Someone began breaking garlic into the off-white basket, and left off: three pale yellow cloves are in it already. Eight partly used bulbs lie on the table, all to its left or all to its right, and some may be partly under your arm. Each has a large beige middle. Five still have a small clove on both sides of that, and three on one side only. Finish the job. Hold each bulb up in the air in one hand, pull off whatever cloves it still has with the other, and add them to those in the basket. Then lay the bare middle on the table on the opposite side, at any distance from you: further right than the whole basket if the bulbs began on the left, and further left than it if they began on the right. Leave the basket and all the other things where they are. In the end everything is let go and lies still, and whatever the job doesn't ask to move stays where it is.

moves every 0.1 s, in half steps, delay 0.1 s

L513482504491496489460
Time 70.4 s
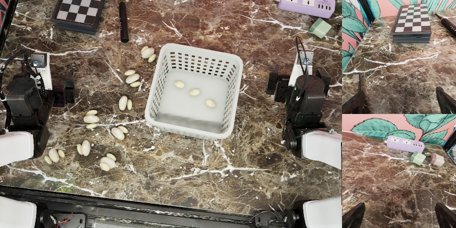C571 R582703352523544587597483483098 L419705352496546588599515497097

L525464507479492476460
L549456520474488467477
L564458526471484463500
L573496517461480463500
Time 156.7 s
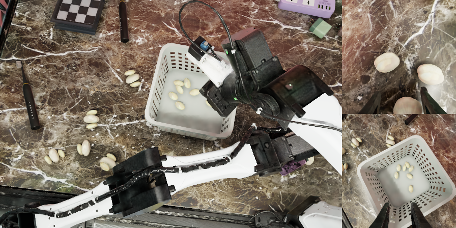C571 R519670326459583537567500574029 L576713305550581531551501414054

L417430466482482504500
L440426471488486498500
L444430471489484493500
L435450466487484494500
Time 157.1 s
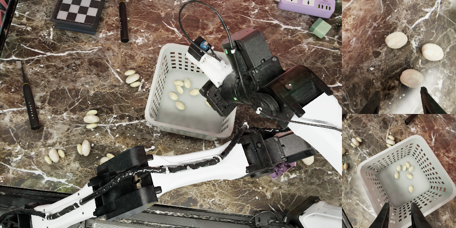C571 R519670326459583537567500574029 L565708301544585529557498418054

L416468460486482498500
L442464469489484493500
L448456472491484489500
L444454473491482489500
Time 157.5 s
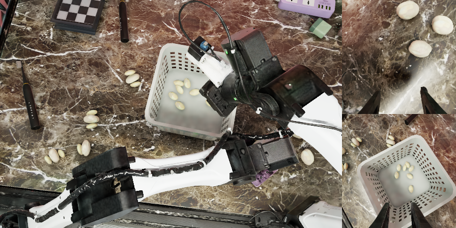C571 R519670326459583537567500574029 L553710297538589527562497422054

L423460467487480494500
L442460475491484491500
L441462481491482491500
L434468484489482493500
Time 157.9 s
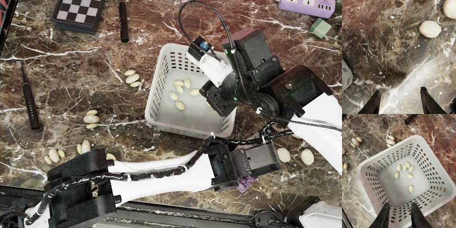C571 R519670326459583537567500574029 L542708293535590526569494428054

L415474482487480496500
L434472486489484495500
L431472495489482493500
L424474505489480495500
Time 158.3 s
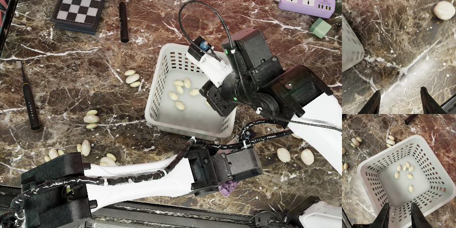C571 R519670326459583537567500574029 L532707290532592524573492432054

L404482508488478499500
L426478505490482497500
L424480505490482499500
L416486506488482501500
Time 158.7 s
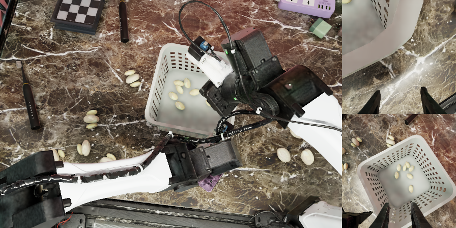C571 R519670326459583537567500574029 L521706292530593523579490439054

L398490509486478504500
L416488506488482503500
L418488504488482503500
L414490503488484503500
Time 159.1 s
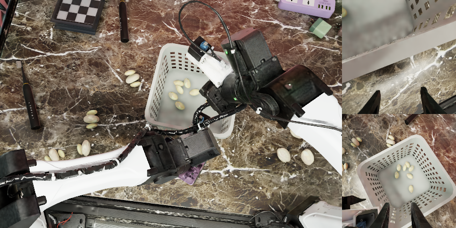C571 R519670326459584537567500574029 L509706295526594522584489447054

L396496507487480506500
L414494503491484505500
L418492506491484505500
L416494508489484505500
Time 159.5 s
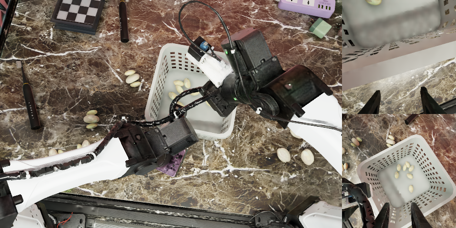C571 R519670326459584537567500574029 L497705298522595520589489455054

L401498514487482508500
L416496508489486505500
L420496506491490505500
L419498510489490505500
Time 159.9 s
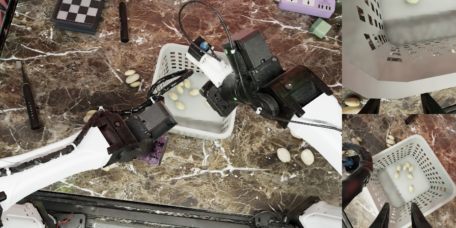C571 R519670326459584537567500574029 L486705302518597518593490465054

L405500518489486507500
L421498512491488507500
L427498509491490507500
L425498513489490507500
